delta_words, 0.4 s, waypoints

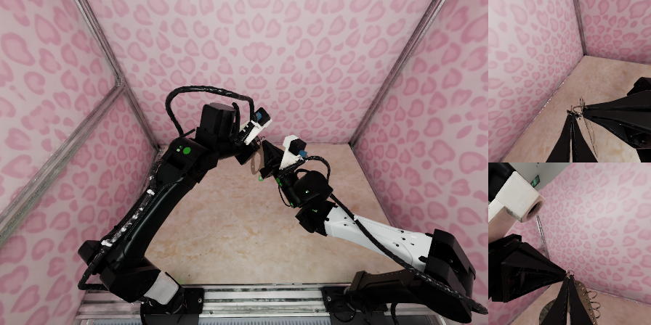R 61 398 401, -45 -30 84, 83 21 52, 2. L 31 392 415, 60 46 65, 58 31 -76, 2. Camera 800, -1 77 64, 100 1 0

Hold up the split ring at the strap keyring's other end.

R near 2 tipaway 0 close 2 L close 2
